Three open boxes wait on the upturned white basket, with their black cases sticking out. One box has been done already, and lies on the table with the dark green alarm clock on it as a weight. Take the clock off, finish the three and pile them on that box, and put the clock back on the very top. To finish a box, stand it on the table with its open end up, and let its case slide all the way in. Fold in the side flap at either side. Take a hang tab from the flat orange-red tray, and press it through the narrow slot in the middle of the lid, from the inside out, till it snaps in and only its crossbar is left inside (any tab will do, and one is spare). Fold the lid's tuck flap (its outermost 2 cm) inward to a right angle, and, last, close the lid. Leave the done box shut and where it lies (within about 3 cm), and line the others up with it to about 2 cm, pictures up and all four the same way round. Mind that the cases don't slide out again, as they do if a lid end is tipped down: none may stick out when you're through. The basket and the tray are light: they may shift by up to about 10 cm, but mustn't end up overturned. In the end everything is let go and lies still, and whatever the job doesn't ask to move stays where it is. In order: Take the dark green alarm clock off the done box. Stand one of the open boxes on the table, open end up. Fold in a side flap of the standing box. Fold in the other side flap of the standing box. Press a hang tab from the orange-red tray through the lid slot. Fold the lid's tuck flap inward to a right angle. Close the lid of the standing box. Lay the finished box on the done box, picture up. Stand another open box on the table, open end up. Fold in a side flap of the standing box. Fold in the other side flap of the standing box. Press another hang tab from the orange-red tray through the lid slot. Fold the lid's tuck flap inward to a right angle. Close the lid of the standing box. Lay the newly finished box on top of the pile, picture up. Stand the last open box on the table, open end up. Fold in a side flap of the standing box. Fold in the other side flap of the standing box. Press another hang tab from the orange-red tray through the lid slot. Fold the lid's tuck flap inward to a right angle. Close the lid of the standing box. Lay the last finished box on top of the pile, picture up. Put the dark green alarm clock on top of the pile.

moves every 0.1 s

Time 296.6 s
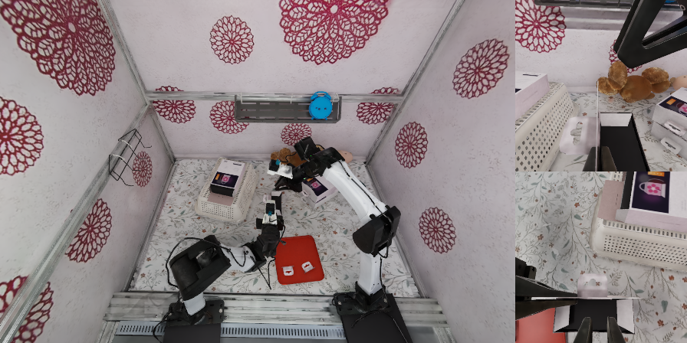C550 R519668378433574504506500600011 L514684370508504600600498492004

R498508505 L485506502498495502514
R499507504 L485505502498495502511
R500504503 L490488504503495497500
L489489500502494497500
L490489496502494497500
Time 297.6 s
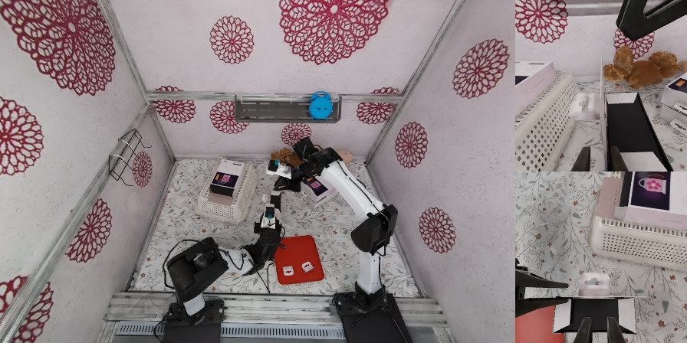C550 R518669379433575503506501600011 L512689367506510599600505493016

L494488492503496497500
L494488494503496496500
L494487497504496495500
L496486498504497495500
L497486498504497495500
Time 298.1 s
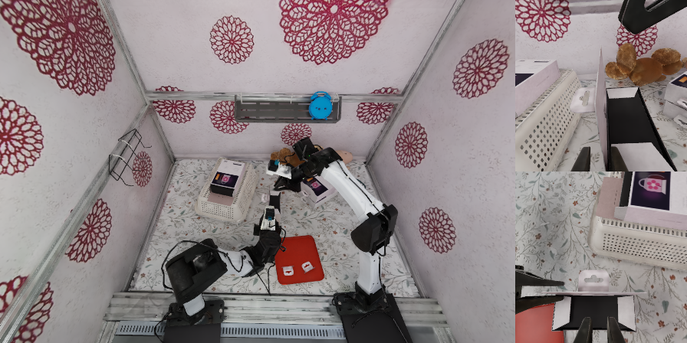C550 R518669379433575503506501600011 L511690365504511599600506495016

L497486498504498495500
L497485499504498494500
L498486499503498495500
L499486500503498495500
L500487500503499495500
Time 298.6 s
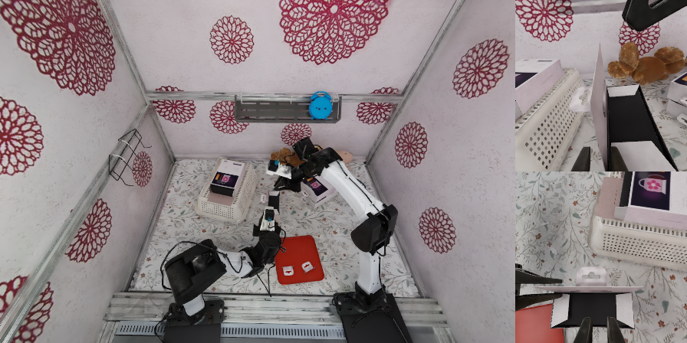C550 R518669379433575503506501600011 L510690365503511599600507496016

L501487501503499494500
L501487502503499494500
L501487502503499494500
L501488502503500495500
L501488502503500495500
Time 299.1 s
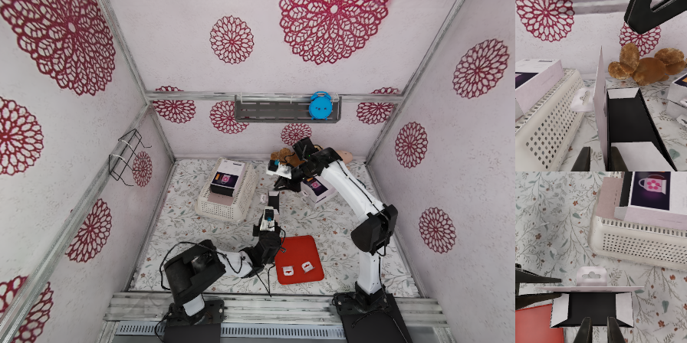C550 R518669379433575503506501600011 L510689365502511599600506497016

L501489502503500496500
L502491502503500496500
L502494502502500497500
L502498502
L502501501
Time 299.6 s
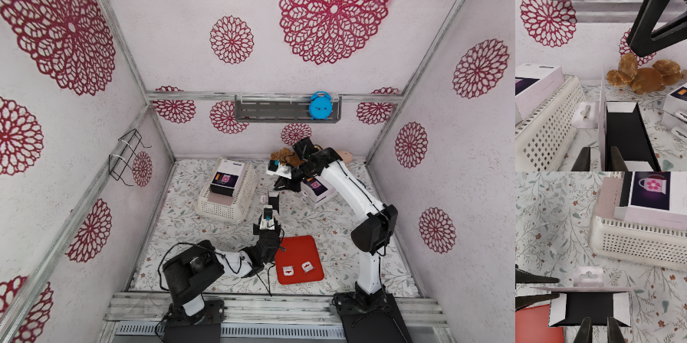C550 R518669379433575503506501600011 L510686365503507600600501497016

L501504500
L501504500
L501504500
L500504500
L501504500
L500504500
L501504500
L501504500
R491499499500500500512 L503504500
R483499499500500500512 L505504500
R476499499500500499517 L504503500499500502494
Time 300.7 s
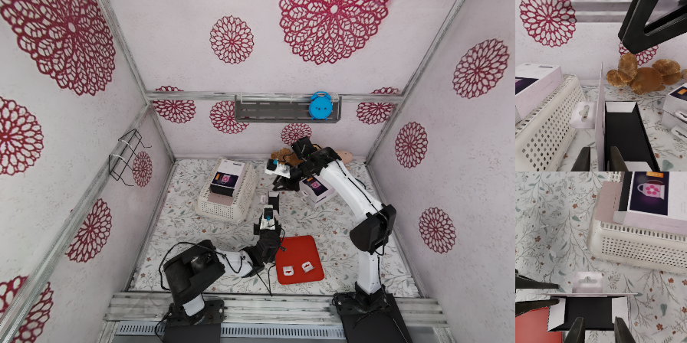C550 R516668380433574504506500600025 L510686365503508600600501497015

R473501498499500499511 L503502500499500501494
R474502499498501498518 L502502499499500501492
R477502500498502498512 L502503499500500501494
R485506500498503498524 L502503499500500501495
R492511499498503498518 L501504499
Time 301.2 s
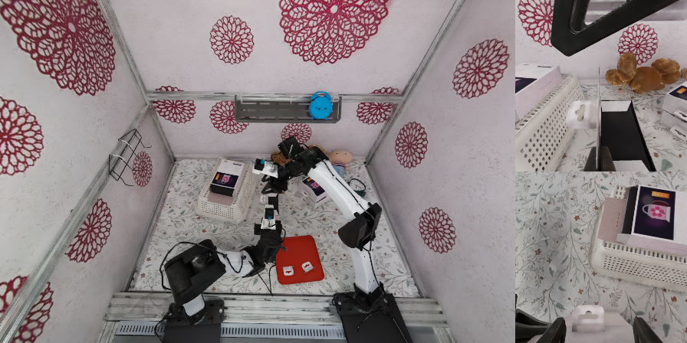C550 R506668379433574502504501600057 L511686365503508600600502497002

R499519499498503498510 L501504499
R502525501 L500504499
R503516501 L500504499500500501504
R506500502505501504500 L500504499
R510495501505502505500 L500504499
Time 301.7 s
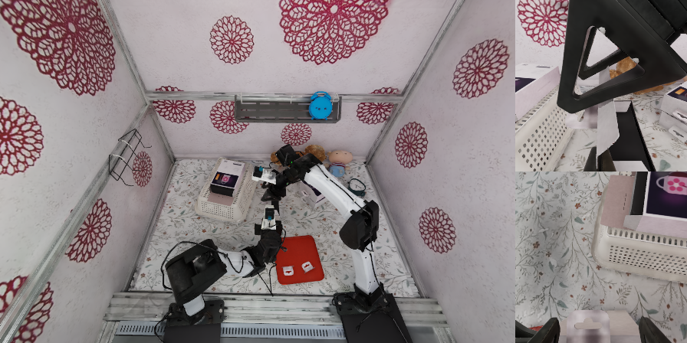C550 R506680379435576499505506600061 L511686365503507600600501497002

R510492500505501506500 L499504499
R507488501506501512500 L499504499
R507489502504501517500 L499504499
R506490501504501521500 L499504499
R506491502503501523500 L498504500
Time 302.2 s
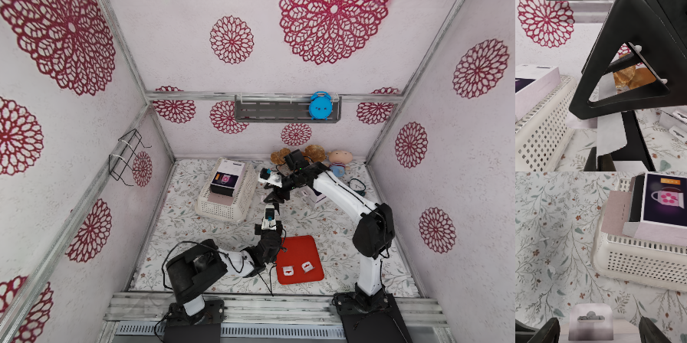C550 R508679378424565502505502600061 L512686365503507600600501497002

R504493502502501523500 L499504500
R502495503501502523500 L498503499
R501496503500502522500 L498503500
R501498503500502521500 L498503500
R501499502500502519500 L499503500
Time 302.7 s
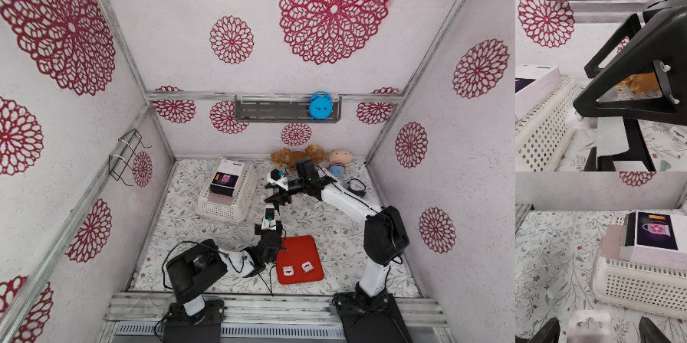C550 R509678378409541504504500600061 L511686365503507600600501497002

R501500502499502518500 L499503499
R501502502499502516500 L499503499
R501503502499502515500 L499503500
R502503502499503510500 L500503500
R502504502499503506500 L501503500
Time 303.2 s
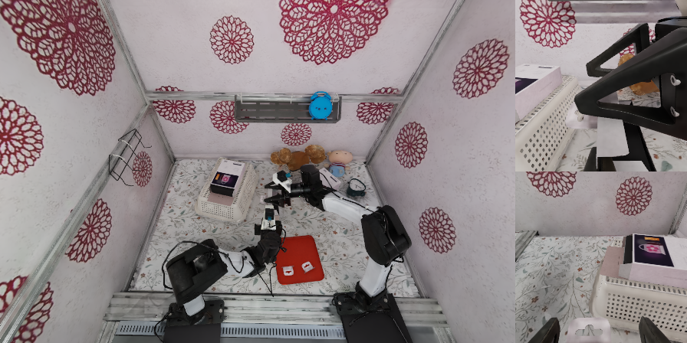C550 R508677378403523504504500600061 L511686365502507600600501498002

R502505502499502503500 L501503499
R502505502 L500503499
R502505501 L500503500
R503505500 L500503500
R503505500 L500502500
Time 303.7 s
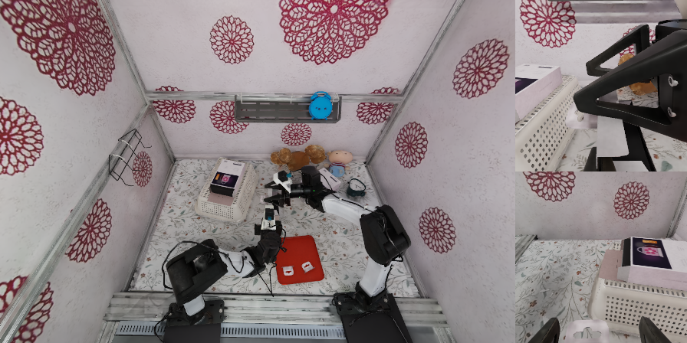C550 R508677378402520505505500600061 L511686365502507600600501498002

R503505500
R502505500
R502505500
R501505500
R501505500
R501505500
R501505500
R501505500
R501505500
R501505500
R501504500
R501504499
R501504499
R502496499498500496500 L500503500
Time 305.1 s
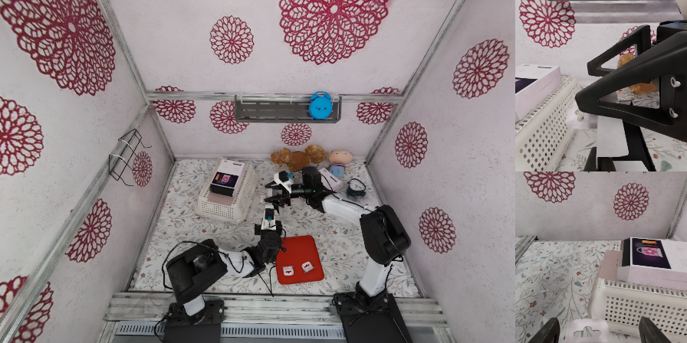C550 R509677378402520505505500600061 L511686365503507600600501497002

R504487499498500493500 L500505500
R502484500499500490500 L500504500
R501483500498501489500 L499504500
R500480500500501489500 L499504500
R499478499501500489500 L499504500
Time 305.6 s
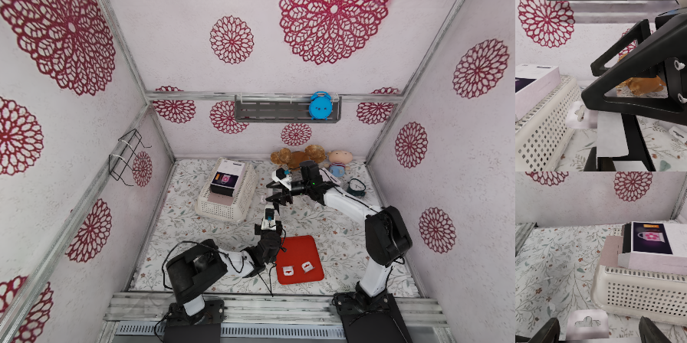C550 R510677379406535504507505600061 L511686365503507600600501497002

R495479498502500486500 L499503500499499501514
R492480497504499484500 L500502500499499501514
R488482497505498481500 L500499500500499500518
R486487495504497479500 L503490502503499496509
R487489495503498480500 L503489491503500496505
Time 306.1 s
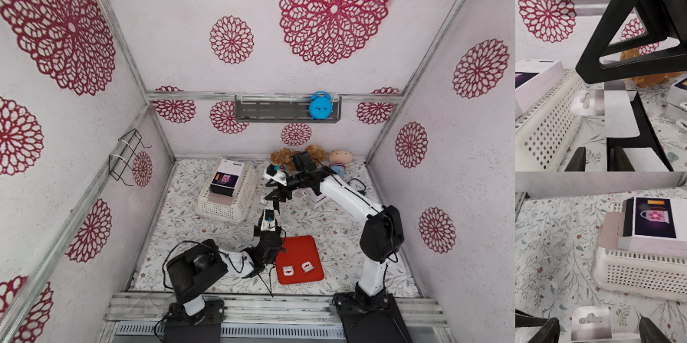C550 R509676378419558503508505600061 L510689364501510600600505498023

R491490495503499482500 L503488482503500496500
R493490496503499486500 L502488476503500496500
R493487499504499492500 L500486483503499496500
R492485501505499495500 L498480488504497493500
R490483502505499498500 L498468491507496488500
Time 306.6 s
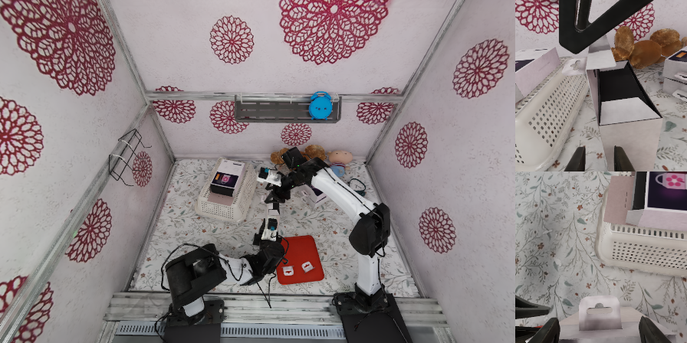C550 R510678376433574500508507599061 L511695357504516599599515494023

R487479503506498500500 L499464490508496486500
R486479502506498501500 L500464490508496486500
R486479503507498502500 L500465492508496486500
R485479503507498502500 L499466493508496485500
R485479504507499503500 L499467493508496485500
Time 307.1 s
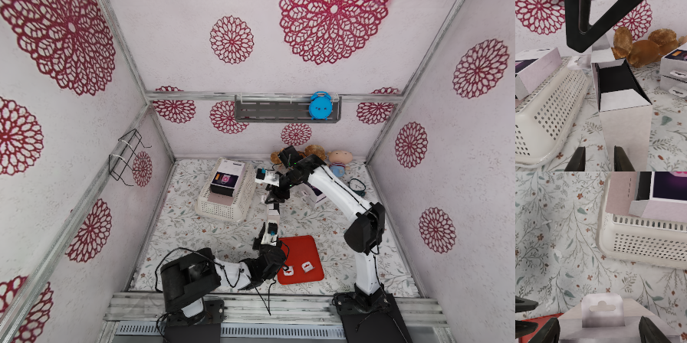C550 R510679376439579499508507599061 L510695353504515599599515493023

R484479505507499503500 L499466494508496485500
R485479504507499505500 L500466497508496485500
R485478505507499506500 L500466499508496485500
R485478505507498507500 L500467501508496485500
R484477505507498507500 L501467501508497485500
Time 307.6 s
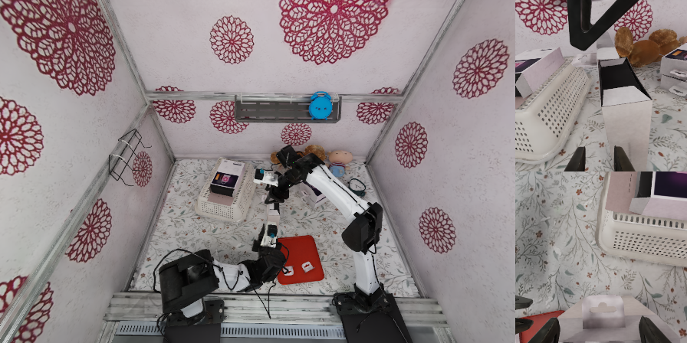C550 R509678376441581500508506600062 L510694351504515599599516494023

R485479505506499507500 L502467501508497485500
R489486504504499506500 L502466501508497485500
R493494503502500504500 L503468502507497485500
R496496503 L503474502506498487500
R498497501 L505480502505499490500
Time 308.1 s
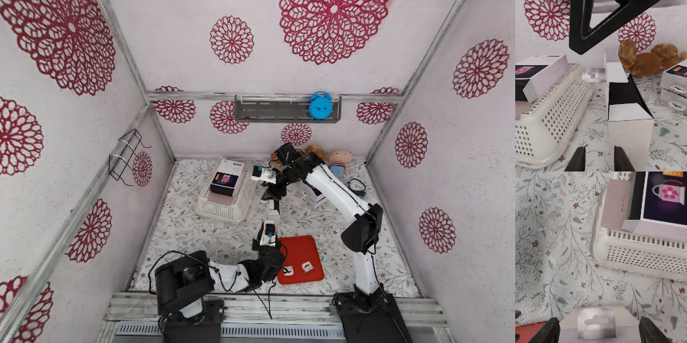C550 R506674377437578504507500600062 L509689351502510599600508497023

R499498499 L505487502503500492500
L504492501502500495500
L503496501
hold
hold
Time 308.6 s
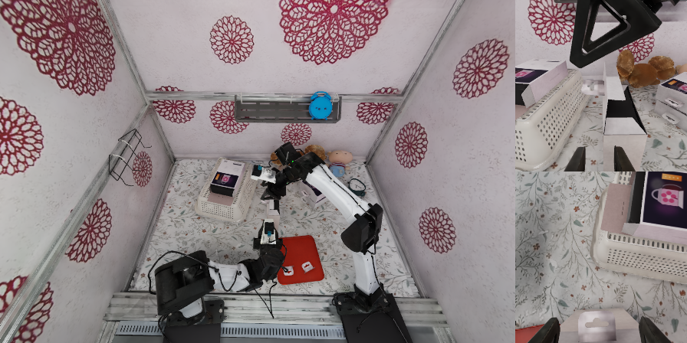C550 R505673377436577504507501600062 L510686351502507600600502498023

L500502500
L500502500
L501502500
L500502500
L500502500
L501502500
L500502500
L500502500
R501506499500496496500 L492501498
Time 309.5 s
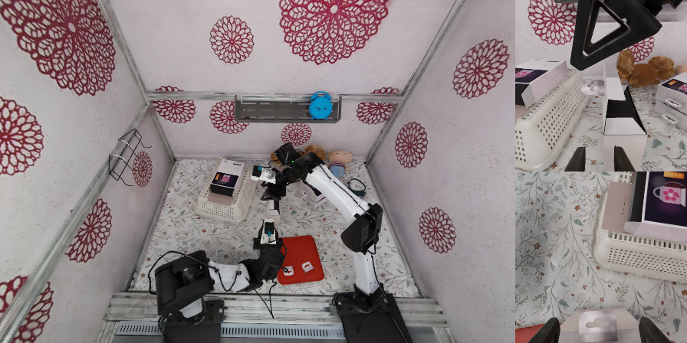C550 R506674377437577503507502600062 L510686351502507600600502498023

R501514497500493492500 L484500496
R501520498500494492500 L476499494
R502529499500495493500 L471499493
R506530499499497494500 L471501493
R508525501500498495500 L471503494
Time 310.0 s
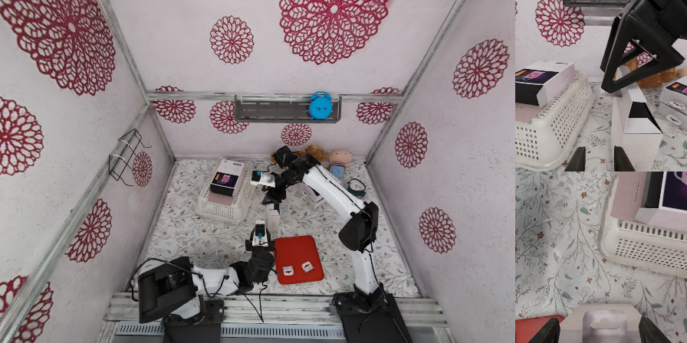C550 R507680375441581497502505600062 L503683349503507600600499497023

R514512504503499498500 L479505496499500503500
R519504505505499499500 L487506498499501504500
R526502504505499500500 L494507500498501504500
R527498506506499501500 L495507500498500504500
R520496506506499501500 L495506500499500503500
